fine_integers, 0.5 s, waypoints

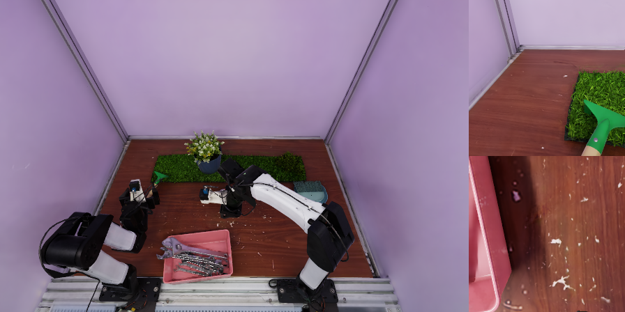R 230 -19 151, -1 38 -93, 100 -7 -4, 33. L 344 335 115, 95 28 -14, 27 -96 -12, 93. Camera -132 -65 886, 65 1 -76, 1 -100 -1
22954,-1919,15082,-20786,-19179,-3642,3310,34418,33506,11477,-21759,-1834,-18646,9280

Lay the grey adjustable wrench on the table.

14893,5598,15134,-18785,-16738,-2124,3318,34422,33506,11493,-21753,-1835,-18653,9280
